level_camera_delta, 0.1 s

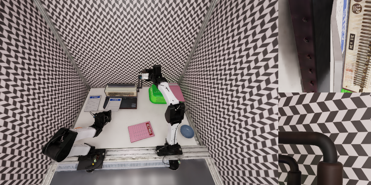R 56 535 701, -46 33 82, -1 -93 37, 54. L -280 793 446, 15 40 91, 1 -92 40, 2. Camera 883, 0 76 65, 100 0 0

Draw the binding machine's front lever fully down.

R500500505500500500501 L497502502500500500498
